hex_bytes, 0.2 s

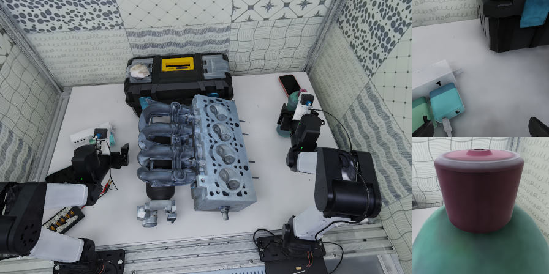R 308 680 544, 14 17 98, 99 0 -14, 70. L -341 760 440, 4 44 90, 100 5 -7, 88. Camera 826, -1 85 53, 100 1 0

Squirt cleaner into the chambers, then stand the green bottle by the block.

8048007F08008008000008977F37CC8307F17E7000
